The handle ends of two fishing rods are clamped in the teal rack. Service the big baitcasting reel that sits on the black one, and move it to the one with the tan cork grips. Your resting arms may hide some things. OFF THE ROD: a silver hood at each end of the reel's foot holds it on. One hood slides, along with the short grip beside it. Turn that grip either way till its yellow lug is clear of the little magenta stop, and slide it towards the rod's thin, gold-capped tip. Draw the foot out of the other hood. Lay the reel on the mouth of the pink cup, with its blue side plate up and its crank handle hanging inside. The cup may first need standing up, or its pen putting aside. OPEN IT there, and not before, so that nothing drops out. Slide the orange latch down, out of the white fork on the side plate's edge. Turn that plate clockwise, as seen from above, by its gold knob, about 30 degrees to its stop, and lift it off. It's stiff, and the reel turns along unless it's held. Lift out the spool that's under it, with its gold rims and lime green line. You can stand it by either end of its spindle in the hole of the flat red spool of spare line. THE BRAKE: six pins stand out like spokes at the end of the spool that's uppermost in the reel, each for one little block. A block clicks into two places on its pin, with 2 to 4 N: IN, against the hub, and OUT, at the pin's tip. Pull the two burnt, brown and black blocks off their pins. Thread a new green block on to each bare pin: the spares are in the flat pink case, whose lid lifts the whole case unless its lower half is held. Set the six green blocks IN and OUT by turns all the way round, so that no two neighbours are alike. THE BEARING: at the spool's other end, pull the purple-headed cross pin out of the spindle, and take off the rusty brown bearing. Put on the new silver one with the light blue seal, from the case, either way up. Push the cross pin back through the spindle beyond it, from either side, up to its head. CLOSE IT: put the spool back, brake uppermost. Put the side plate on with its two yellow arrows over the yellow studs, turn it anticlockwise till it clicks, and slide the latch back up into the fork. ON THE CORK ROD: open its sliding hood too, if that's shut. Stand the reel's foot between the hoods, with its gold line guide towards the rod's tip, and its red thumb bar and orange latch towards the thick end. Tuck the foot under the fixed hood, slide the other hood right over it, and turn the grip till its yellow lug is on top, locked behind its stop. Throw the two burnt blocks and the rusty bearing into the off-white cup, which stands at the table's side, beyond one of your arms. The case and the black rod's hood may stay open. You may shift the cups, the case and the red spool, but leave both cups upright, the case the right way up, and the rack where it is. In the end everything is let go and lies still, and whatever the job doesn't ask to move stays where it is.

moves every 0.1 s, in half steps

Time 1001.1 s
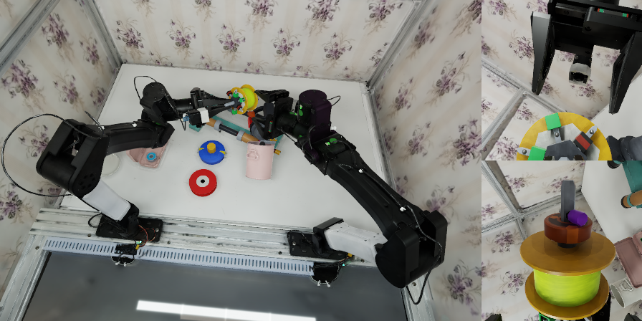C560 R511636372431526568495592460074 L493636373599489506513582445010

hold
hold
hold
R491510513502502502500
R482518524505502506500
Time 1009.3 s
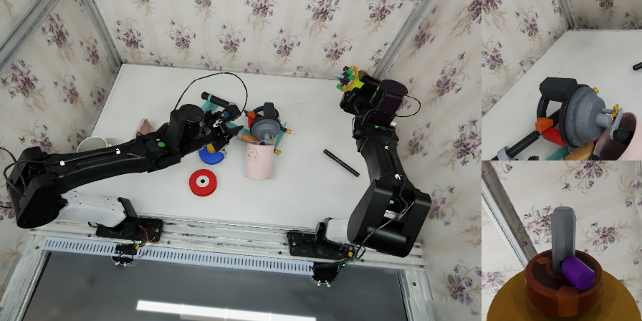C560 R589638400502520598467593482060 L501648367571534562554532422029

R537480492500510500500 L501562512429424519500
R514484497 L498564504431426519500
R502486498 L496564500431426519500
R500488498 L493564493431428519500
R500490498 L493566489431430519505
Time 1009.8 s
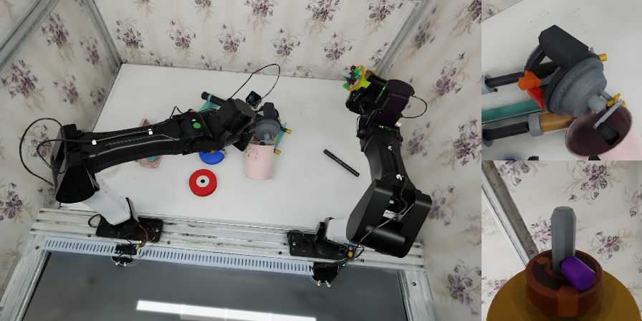C560 R592637399505520598466593483060 L507655367540566564581508441030

R502490498 L492566481432430521505
R502490498 L486568483436434520500
R500492498 L480568484440440520500
R500496498 L476572484442448520500
R500496498 L481568486445452517500
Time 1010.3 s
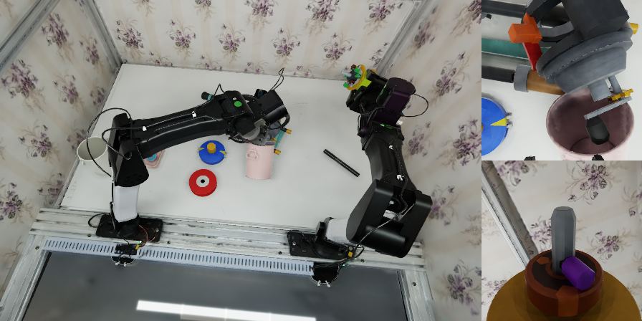C560 R592636399505521598466592482060 L511663367514587547596499472033

R502496498 L481564490449456517500
R500494498 L481560490453460517500
R500494498 L480544484465474513500
R500494498 L478530482475484512500
R500496500 L478520482485492509500
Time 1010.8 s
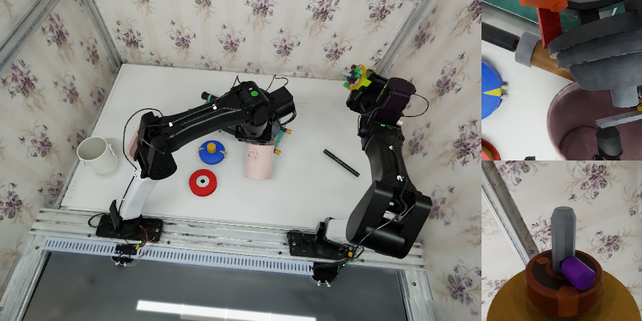C560 R592636399505521598466592482060 L510670367502595530600501491033

L485514489491496507500
L489516493493498507500
L489516495493498507500
L492514497494498505500
L496512500
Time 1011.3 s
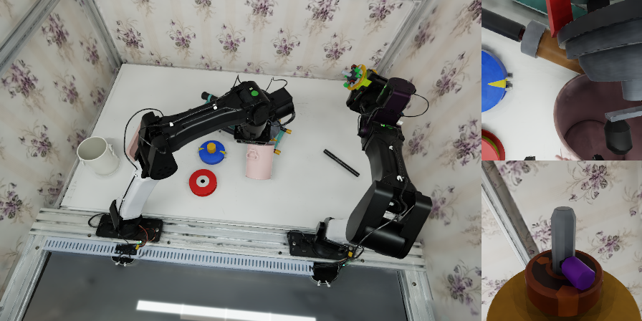C560 R592636399505520598466592482060 L509671366500596527600502493033

L498506502
L500504500
hold
hold
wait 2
L501506506496498500496
